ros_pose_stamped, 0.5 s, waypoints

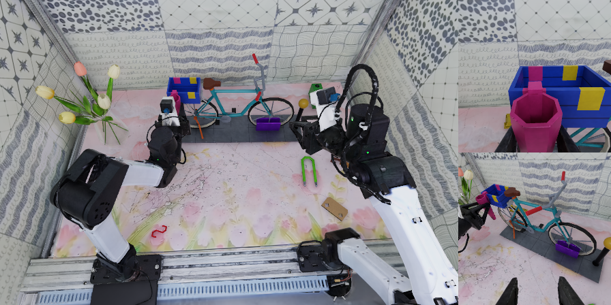R 285 -195 318, 78 50 -38, 48 -86 -15, 34. L 451 150 210, 100 -2 4, -2 -100 -1, 33. Camera -117 2 858, 51 -2 -86, -5 -100 -1
right_pose: {position: {x: 0.2846, y: -0.1953, z: 0.3182}, orientation: {x: -0.815, y: -0.167, z: -0.518, w: 0.200}}
right_gripper: {position: 0.0338}
left_pose: {position: {x: 0.4513, y: 0.1505, z: 0.2098}, orientation: {x: 0.693, y: -0.011, z: 0.721, w: 0.004}}
left_gripper: {position: 0.0331}

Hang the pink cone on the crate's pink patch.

left_pose: {position: {x: 0.4513, y: 0.1507, z: 0.2078}, orientation: {x: 0.696, y: -0.014, z: 0.718, w: 0.002}}
left_gripper: {position: 0.0478}
